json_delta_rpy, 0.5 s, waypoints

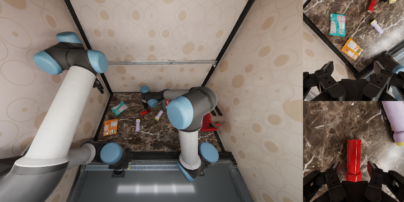R 439 105 71, 0 0 -100, -87 -49 0, 56. L 319 396 468, 0 0 -100, -65 -76 0, 85. Camera -127 56 884, 64 -1 -77, -1 -100 0

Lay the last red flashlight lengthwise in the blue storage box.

{"right": {"position": {"x": -0.3, "y": 0.6, "z": -45.4}, "grip": 0.65}, "left": {"position": {"x": 0.1, "y": 0.0, "z": -0.1}}}
